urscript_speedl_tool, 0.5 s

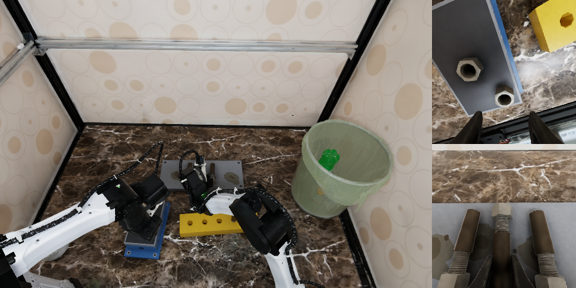R -40 841 543, -1 57 82, 100 1 1, 21. L -191 757 293, 3 100 8, 92 0 -40, 51. Camera 881, 2 76 65, 100 -3 0

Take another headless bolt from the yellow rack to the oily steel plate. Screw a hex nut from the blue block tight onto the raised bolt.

speedl(in_tool([0.002, -0.001, 0.000, 0.00, 0.01, 0.00]), a=5) # right
rq_move(168) # right
speedl(in_tool([0.000, 0.000, 0.000, 0.00, 0.00, 0.00]), a=5) # left
rq_move(115) # left
